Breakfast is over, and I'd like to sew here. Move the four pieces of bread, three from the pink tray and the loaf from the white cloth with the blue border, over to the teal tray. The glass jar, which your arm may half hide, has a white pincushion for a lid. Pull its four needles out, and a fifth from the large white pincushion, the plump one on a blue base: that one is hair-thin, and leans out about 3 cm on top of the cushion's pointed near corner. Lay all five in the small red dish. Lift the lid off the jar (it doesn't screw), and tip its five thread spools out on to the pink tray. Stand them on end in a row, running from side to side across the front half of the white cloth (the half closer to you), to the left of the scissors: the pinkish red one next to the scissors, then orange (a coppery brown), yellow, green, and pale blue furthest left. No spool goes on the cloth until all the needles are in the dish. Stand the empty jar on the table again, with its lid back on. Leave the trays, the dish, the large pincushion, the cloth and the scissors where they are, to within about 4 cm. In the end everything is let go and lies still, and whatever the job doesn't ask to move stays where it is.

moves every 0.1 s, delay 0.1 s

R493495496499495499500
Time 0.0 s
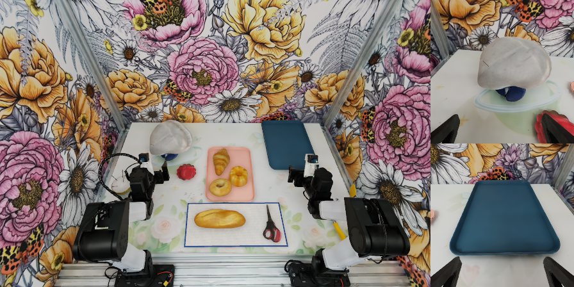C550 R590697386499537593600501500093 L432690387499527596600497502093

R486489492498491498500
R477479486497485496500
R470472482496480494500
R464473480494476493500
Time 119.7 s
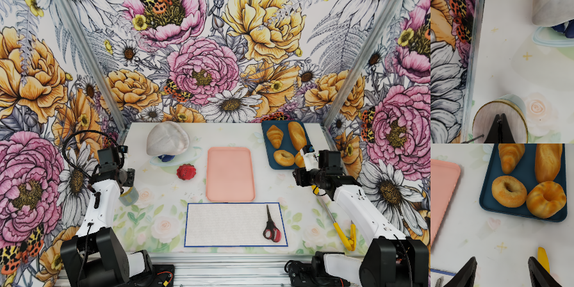C550 R583687371487576563598501519059 L404684366474580554596528504002

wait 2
L502494504
L505488508
L506483510
L506478512
L505482508
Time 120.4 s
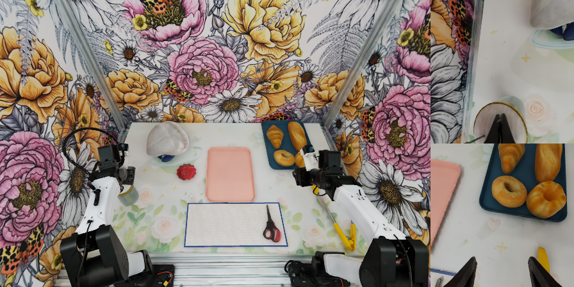C550 R583687371487576563598501519059 L405681368475580554596528504002

L503490503
L502497498
L501498498
L501498499
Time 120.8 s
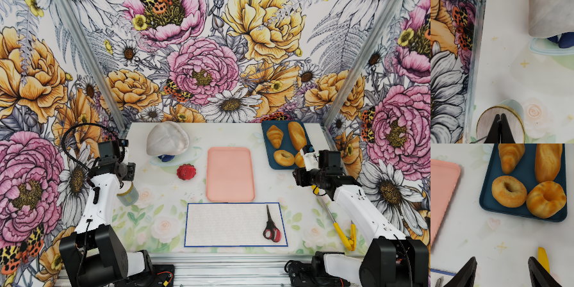C550 R583687371487576563598501519059 L405680369475580555596528504002

L501497500
L501497500
L501497501
L500498500
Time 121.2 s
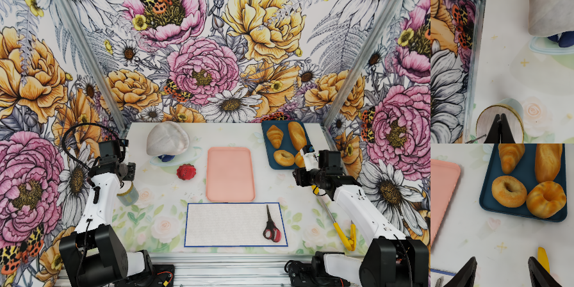C550 R583687371487576563598501519059 L406679369474580554596528504002

hold
hold
hold
L506487500
L512474500
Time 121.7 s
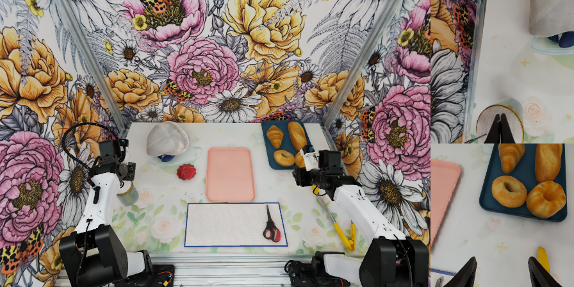C550 R583687371487576563598501519059 L406679369474580554596528505002

L524470504500501500500
L533475505498501500500
L532487502496500499500
L530507503490501498500
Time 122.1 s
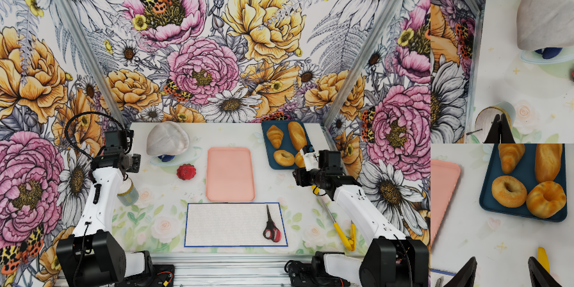C550 R583687371487576563598501519059 L416667373476578557596528501002

L527522505486502497500
L527529507484504497500
L530531508483506497500
L530529508484507497500
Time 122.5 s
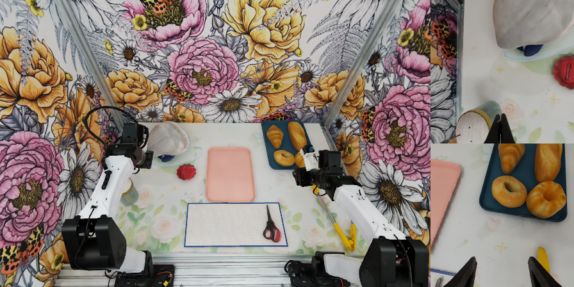C550 R583687371487576563598501519059 L426674376481586547596526492002

L528525508485507497500
L529527507485508496500
L531528507483508495500
L530526506484508495500
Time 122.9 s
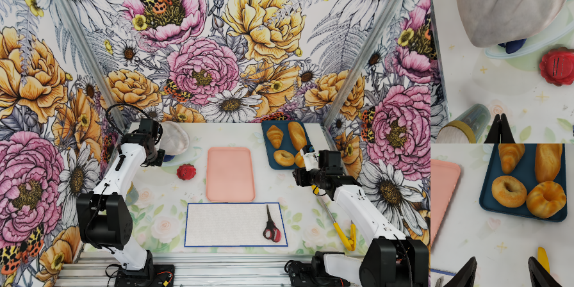C550 R583687371487576563598501519059 L435681381485592535596522481002

L533528505483509495500
L533529504482510495500
L531527503483509495500
L532528503482510495500
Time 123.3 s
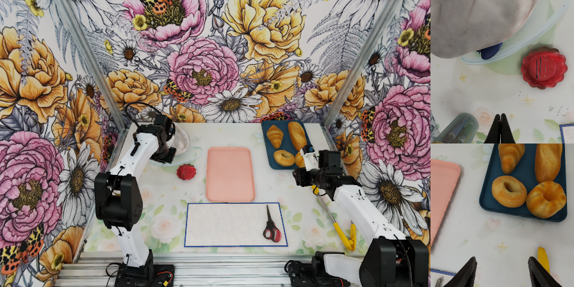C550 R583687371487576563598501519059 L445688387491597524594516470002

L532529501480510495500
L531527500481510495500
L529533497482509495500
L524536493483508496500
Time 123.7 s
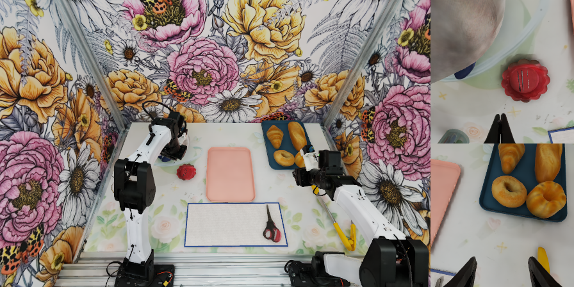C550 R583687371487576563598501519059 L455695392496599512592508461002

L519532492486507497500
L514530493489505498500
L510527492492504498500
L508524494494502498500
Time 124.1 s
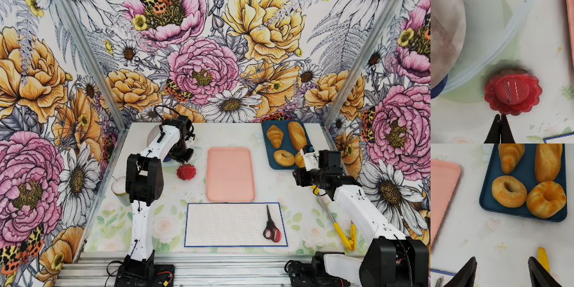C550 R583687371487576563598501519059 L459704392497600503590504457002

L506521495495502498500
L505522494495502498500
L505523493495502498500
L504523492494501499500
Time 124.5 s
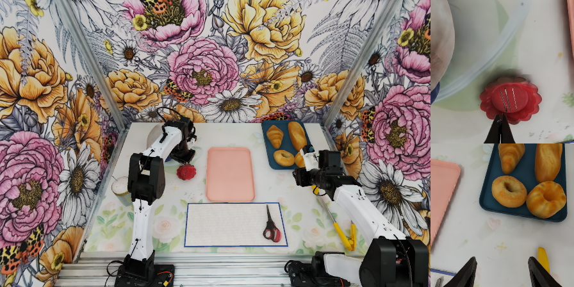C550 R583687371487576563598501519059 L461707393498600505590504456002

L504523491494501499500
L505523491494501499500
L504522491494501499500
L503520491494501499500
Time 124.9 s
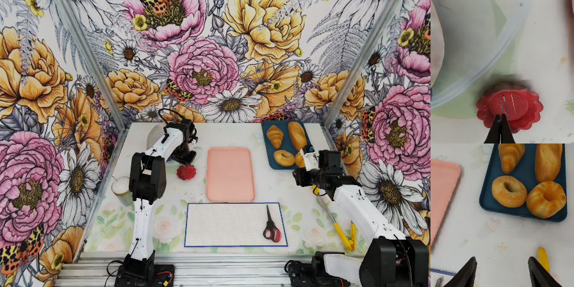C550 R583687371487576563598501519059 L462709394498600505589504455002

L502518490494501499500
L501515489494501499500
L501514488494501499500
L501513488494501499500
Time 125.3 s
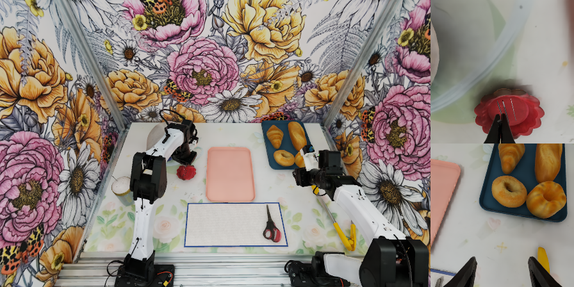C550 R583687371487576563598501519059 L462711395498600505589504455002

L501513487494501499500
L501511490495501499500
L501507493496501499500
L501504496
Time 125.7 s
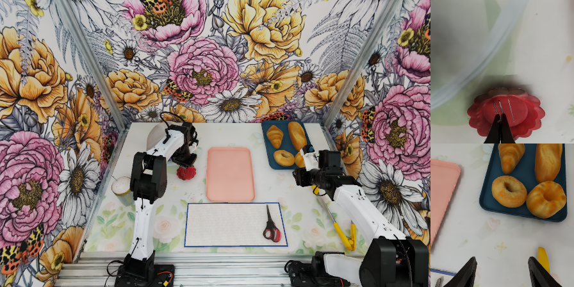C550 R583687371487576563598501519059 L462714392499600500589501455002

L500501497
L500499498
L499499498
L499499498
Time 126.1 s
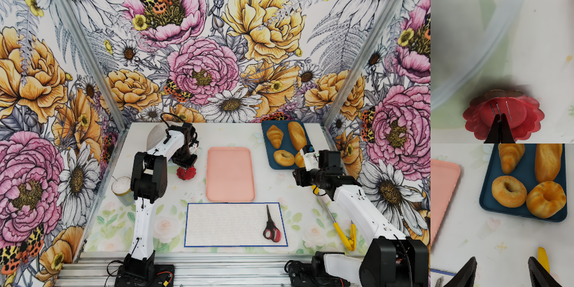C550 R583687371487576563598501519059 L462714392500600499589500455002

hold
hold
hold
hold
L500499500501499500514
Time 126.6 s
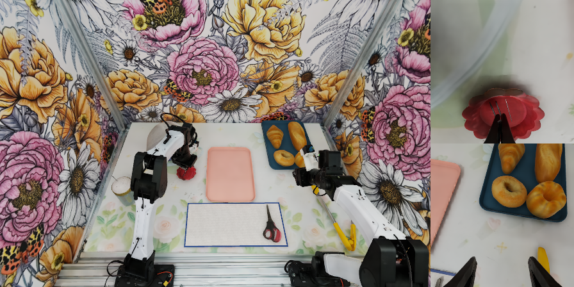C550 R583687371487576563598501519059 L462714391500600499589500455002

L500499501501499500514
L500498501501499500510
L500496504
L500496504
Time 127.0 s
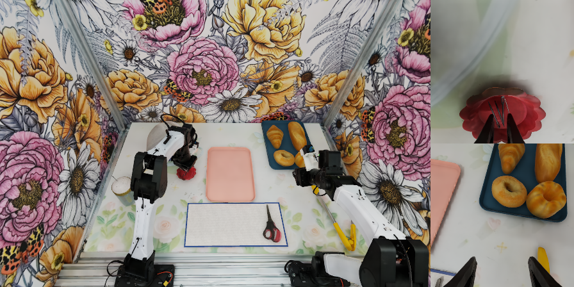C550 R583687371487576563598501519059 L462715390499600498589500455016

L500496504
L497484502504498500500
L494471500506495499500
L489451495510492498500
L485435490514490497500
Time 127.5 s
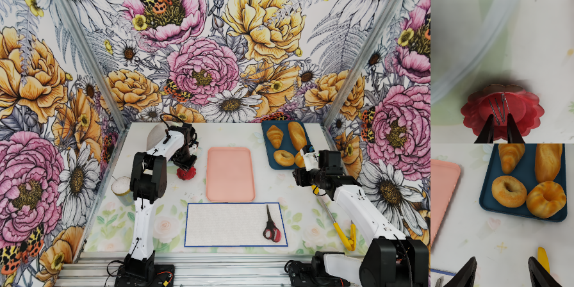C550 R583687371487576563598501519059 L462711390500600500590500456016

L476432483517487495500
L467437478519485493500
L463456476517486492500
L465470480516488492500
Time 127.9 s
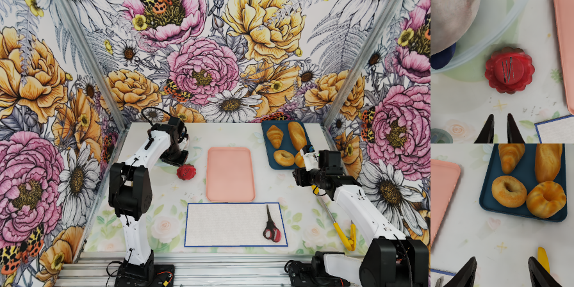C550 R583687371487576563598501519059 L453691381504599517595501469016

L470479484515490492500
L472482485515491491500
L472480484516492491500
L471477484517492491500
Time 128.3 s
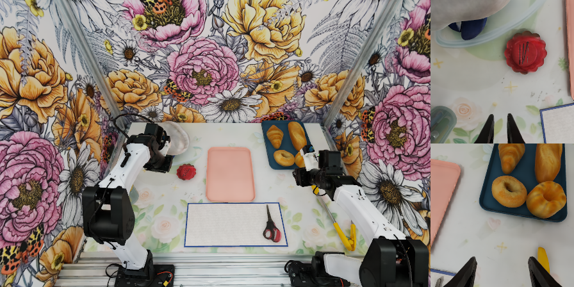C550 R583687371487576563598501519059 L442686372508596528598497480016

L472476484517493492500
L473476484517494492500
L473478484516495492500
L472479483516495492500
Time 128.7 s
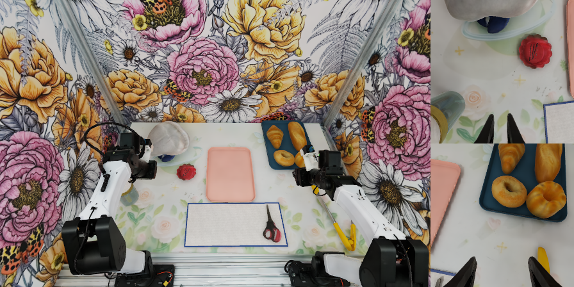C550 R583687371487576563598501519059 L432680365512590542599491491016

L472479482516495492500
L473479482516496493500
L471482484516497493500
L469486487516498493500
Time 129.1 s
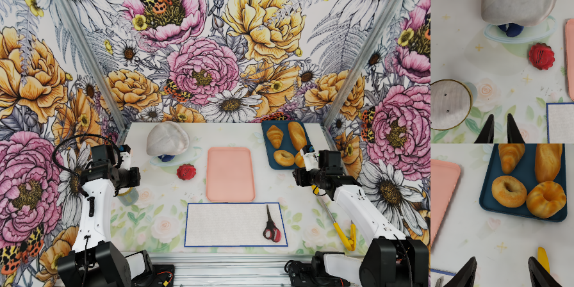C550 R583687371487576563598501519059 L420674357512583555599484501016

L467491489515498494500
L469495494514500495500
L473496499514501497500
L477497503513503498500
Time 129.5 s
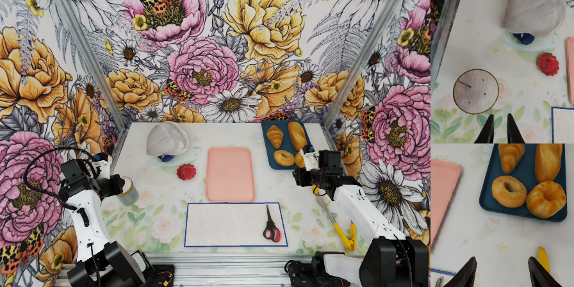C550 R583687371487576563598501519059 L408674352512576564597477508016

L481500505511503498500
L484500506509503499500
L487500505508503500500
L489499505507503500500
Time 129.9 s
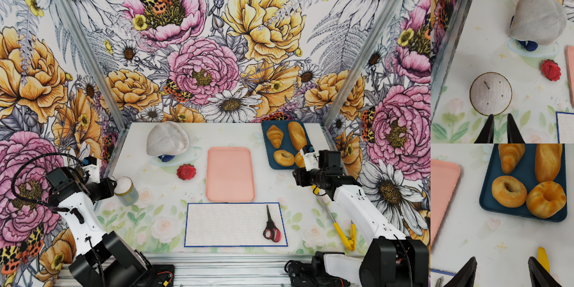C550 R583687371487576563598501519059 L402675352514572568596474508016

L490500505507502500500
L490500504506502500500
L490500504506502500500
L490500504505502500500
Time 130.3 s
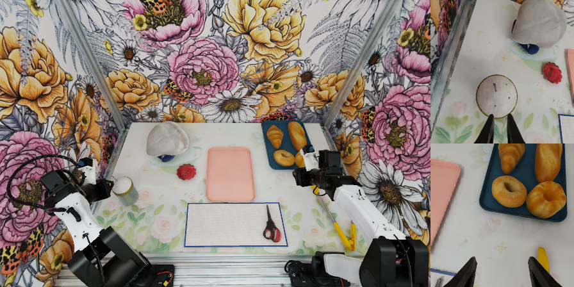C550 R583687371487576563598501519059 L400675352514570570596473508016

L491499504505502501500
L494498504505502501500
L496496505505502502500
L497496505505502501500
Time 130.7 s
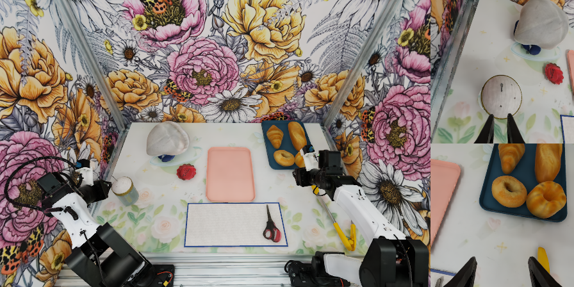C550 R583687371487576563598501519059 L398676352514569571596472508016

L498497504504502501500
L498497504504502501500
L498498503504502501500
L498498503503501501500
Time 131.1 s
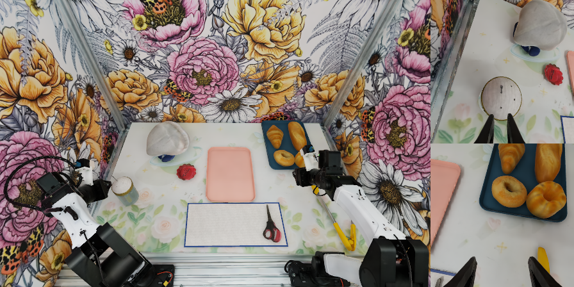C550 R583687371487576563598501519059 L398675353514567572596473506016

L499500502
hold
hold
hold
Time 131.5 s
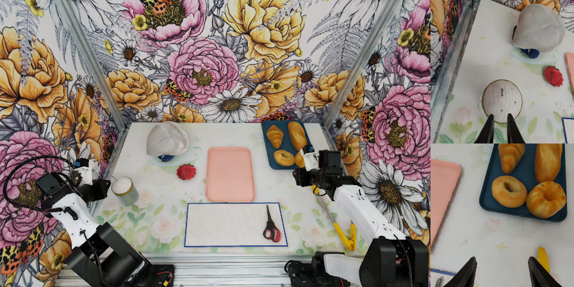C550 R583687371487576563598501519059 L397675354514566574596473505016

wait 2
L503504506499501500500
L504508513
L504511516
L503512517
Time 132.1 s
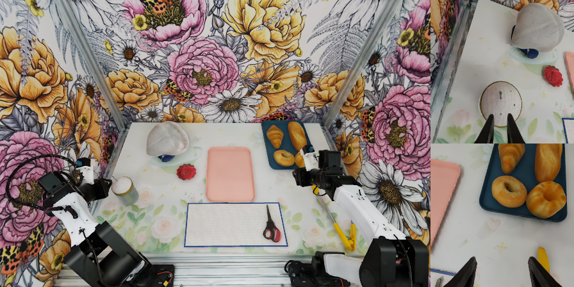C550 R583687371487576563598501519059 L399677356517566573596472502016

L499511514498498502500
L497510514499497502500
L496511514499497502500
L496512513499496502500
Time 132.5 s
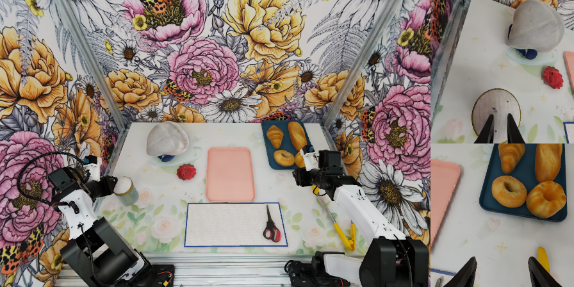C550 R583687371487576563598501519059 L401680360518566573596472501016

L496508510499496502500
L495504506499497503500
L494500503499497503500
L494501502498497502500
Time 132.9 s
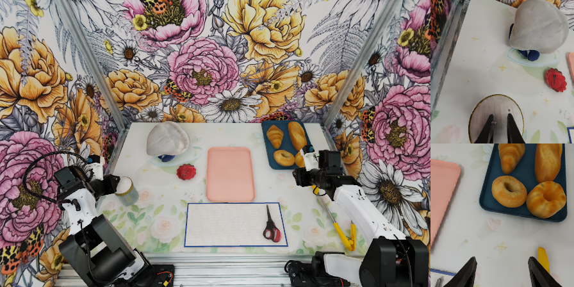C550 R583687371487576563598501519059 L401682363517566573596472502016

L495501501498497502495
L496501501498497501495
L496499501499498502493
L497498501500499501494
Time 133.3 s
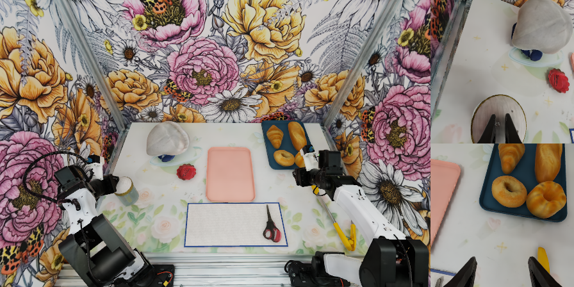C550 R583687371487576563598501519059 L400683363516567572596473504008

L498498501500499501495
L499497501
L499497501
L499497501
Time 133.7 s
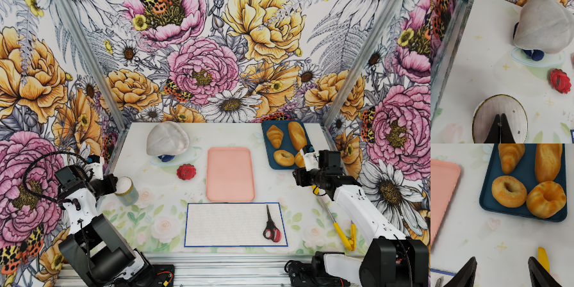C550 R583687371487576563598501519059 L400683363515567572596473505002

L499497501
L496491501
L493485501
L492481502
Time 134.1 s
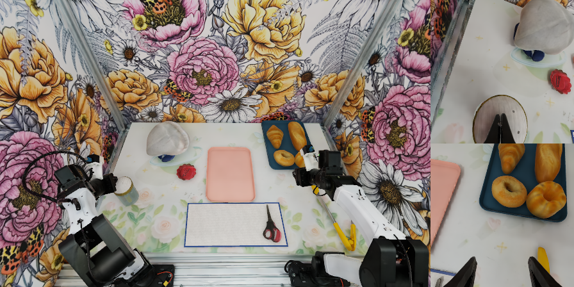C550 R583687371487576563598501519059 L399681363514567573596474505002

L494482501
L497490499
L501499496
L503505495498501497500
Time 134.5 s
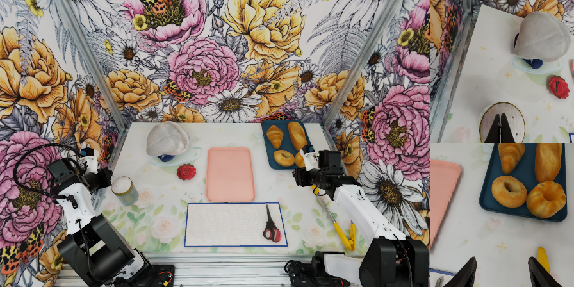C550 R583687371487576563598501519059 L397675365513566574597476505002

L503505496498501497500
L502505496
L502504497
L501503497
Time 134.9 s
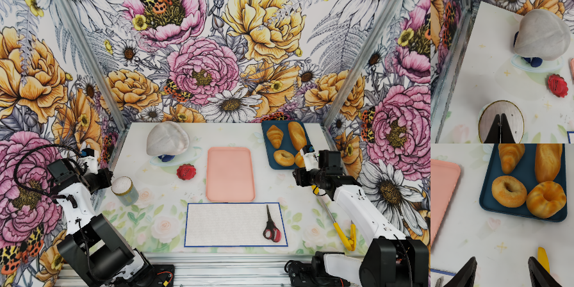C550 R583687371487576563598501519059 L397676364513567573597475506002

L502501498
hold
L502500500
hold
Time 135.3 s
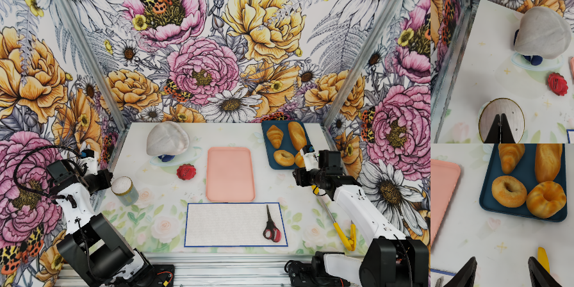C550 R583687371487576563598501519059 L397676363514568572596474505002

hold
hold
hold
L515498502
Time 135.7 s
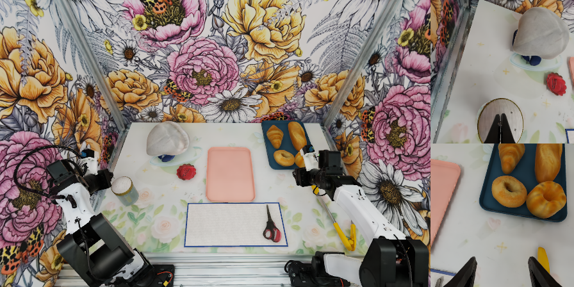C550 R583687371487576563598501519059 L397676364515567572596473505002

L529496504
L527496503
L530494503
L529493503500496502500
L537495504499496502500
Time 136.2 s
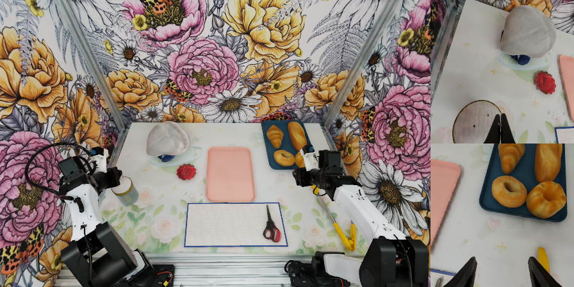C550 R583687371487576563598501519059 L409675365519567572596472501002

L527495503500496502500
L522499506497496504500
L523505508494497505500
L531508511492500507500
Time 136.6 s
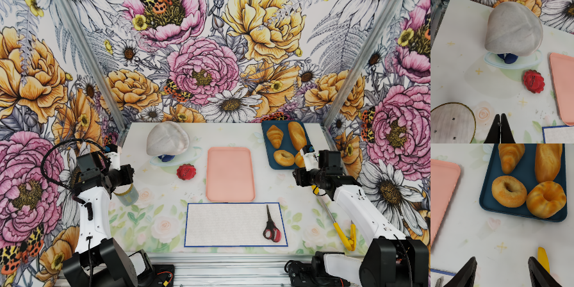C550 R583687371487576563598501519059 L421674367520569570596474498002

L530512515489503509500
L523516518485504511500
L520519521483506513500
L520521519482507515500
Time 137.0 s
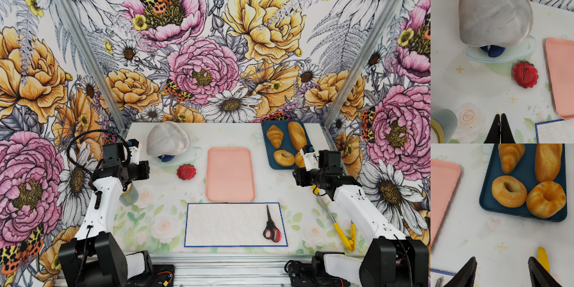C550 R583687371487576563598501519059 L434679372523579557597479490002

L521522516482509515500
L521521515482510516500
L521522514482511516500
L522522513481512516500
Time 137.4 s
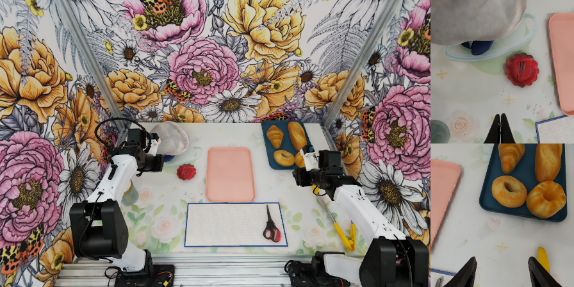C550 R583687371487576563598501519059 L443685379520590539597488480002

L522523512480512516500
L522523511480512516500
L522523509480513517500
L522523506479514517500
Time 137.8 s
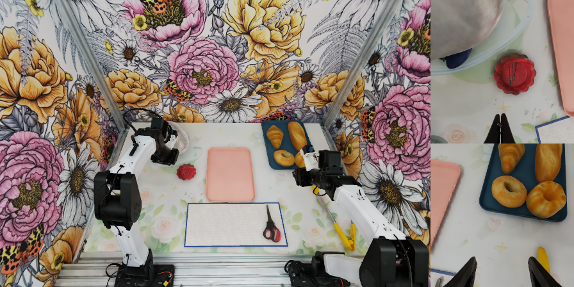C550 R583687371487576563598501519059 L453692387514597521594494467002

L518527503481512516500
L514530500483510514500
L506527493486506512500
L501524493491503509500
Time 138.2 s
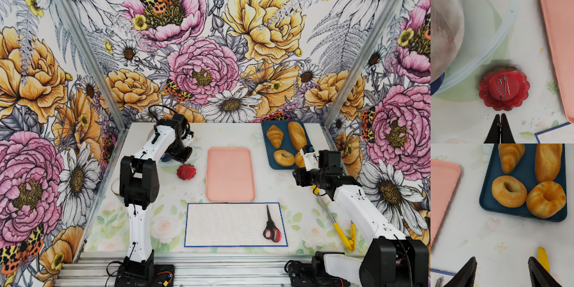C550 R583687371487576563598501519059 L462701391506600504590496456002

L499520494494502507500
L499519497497501506500
L499519498497501506500
L500519498498501506500
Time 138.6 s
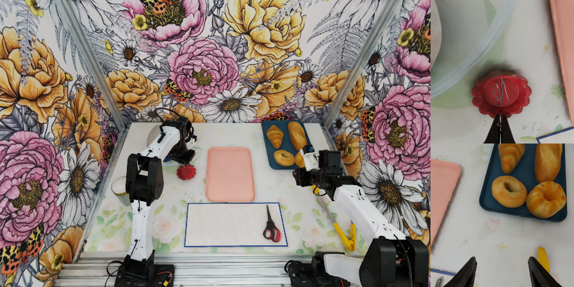C550 R583687371487576563598501519059 L462705391505600501589496455002

L499518498498500506500
L499517497498500505500
L499518497498500505500
L499518496498500505500
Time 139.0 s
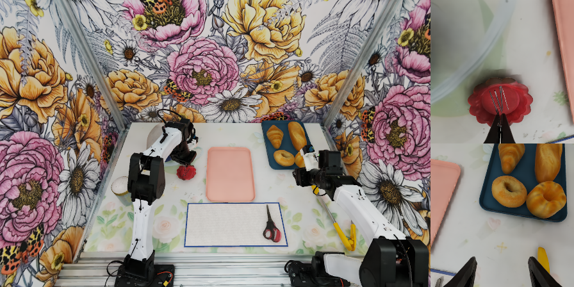C550 R583687371487576563598501519059 L463708392504600502589497455002

L499519496498500505500
L499517496498500505500
L498514496498500505500
L497511495498499505500
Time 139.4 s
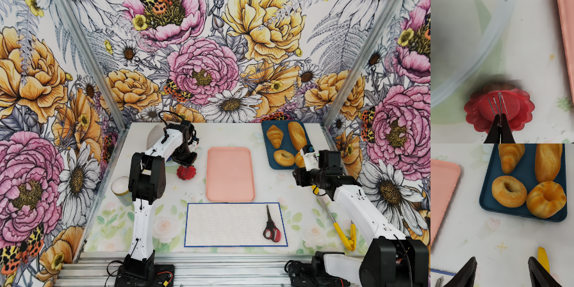C550 R583687371487576563598501519059 L464711392504600502589497454002

L497510494497499505500
L496509493497499505500
L496508493497499505500
L497507494497500505500
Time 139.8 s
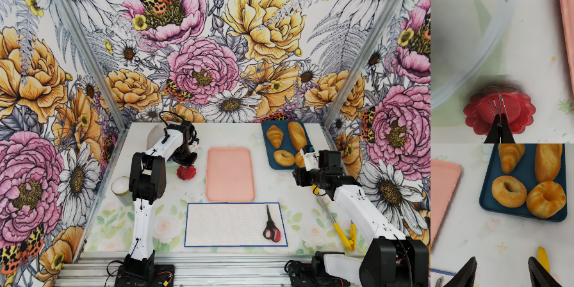C550 R583687371487576563598501519059 L464712392503600501589498454002

L497505495498500504500
L498503496
L498500497
L499499499
